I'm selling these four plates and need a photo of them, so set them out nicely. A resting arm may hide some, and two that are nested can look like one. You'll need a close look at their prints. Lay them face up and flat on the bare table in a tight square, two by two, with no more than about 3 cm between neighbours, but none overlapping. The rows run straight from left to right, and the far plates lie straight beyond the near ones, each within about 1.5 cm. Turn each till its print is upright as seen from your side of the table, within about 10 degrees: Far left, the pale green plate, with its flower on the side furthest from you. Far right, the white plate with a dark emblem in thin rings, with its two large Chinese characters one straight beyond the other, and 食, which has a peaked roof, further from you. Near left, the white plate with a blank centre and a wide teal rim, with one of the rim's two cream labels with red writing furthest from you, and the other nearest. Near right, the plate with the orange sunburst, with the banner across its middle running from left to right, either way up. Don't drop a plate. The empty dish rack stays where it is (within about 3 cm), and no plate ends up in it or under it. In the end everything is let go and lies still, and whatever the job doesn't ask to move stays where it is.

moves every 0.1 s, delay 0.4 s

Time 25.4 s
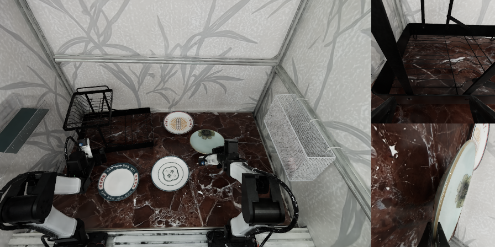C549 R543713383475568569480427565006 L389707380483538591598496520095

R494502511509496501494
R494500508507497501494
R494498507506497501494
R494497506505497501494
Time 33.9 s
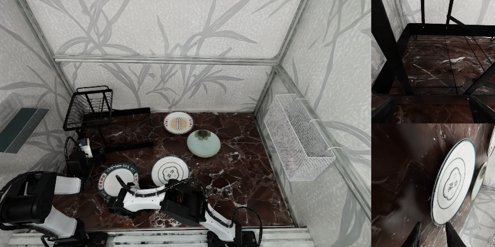C549 R476719333537567565531426559032 L389707380483538591598496520095

R501509511
R500506508
R500504506
R501504505
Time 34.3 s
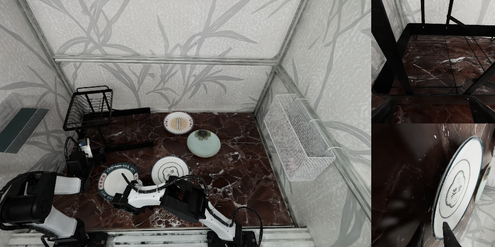C549 R478723337537567565532426559020 L389707380483538591598496520095

R501504505
R501503504
R501502503
R501502501
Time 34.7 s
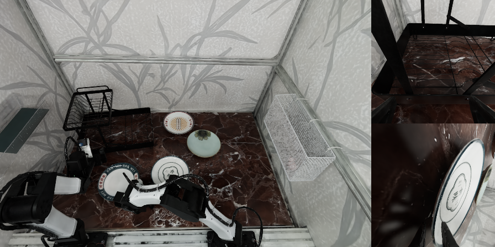C549 R477724338536567565532426559020 L389707380483538591598496520095

hold
hold
hold
hold
